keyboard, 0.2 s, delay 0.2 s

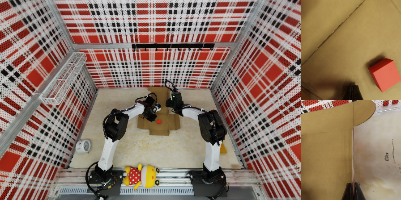R 146 789 635, -23 60 77, 96 29 6, 1. L 17 866 505, 37 92 9, 65 -19 -73, 0. Camera 882, -1 77 63, 100 1 0

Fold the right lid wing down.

R> a1 r1 s5 i1 l1 x1
